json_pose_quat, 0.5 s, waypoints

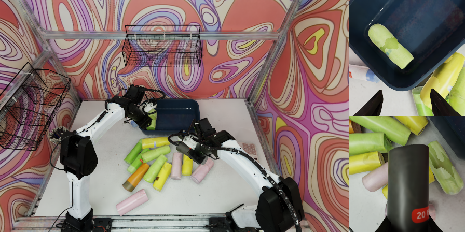R 267 -145 141, 27 30 -92, 79 -62 2, 34. L 459 91 146, 36 -22 -91, -71 -70 -11, 63. Camera -119 -61 885, 63 0 -77, -1 -100 0
{"right": {"position": [0.267, -0.145, 0.141], "rotation": [0.079, -0.879, -0.430, -0.190], "gripper": 0.034}, "left": {"position": [0.459, 0.091, 0.146], "rotation": [0.030, 0.896, -0.388, 0.214], "gripper": 0.063}}

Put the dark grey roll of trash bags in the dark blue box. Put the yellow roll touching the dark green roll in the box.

{"right": {"position": [0.455, -0.162, 0.152], "rotation": [-0.043, -0.959, -0.085, -0.266], "gripper": 0.000}, "left": {"position": [0.373, 0.090, 0.132], "rotation": [0.081, 0.744, -0.632, 0.202], "gripper": 0.064}}
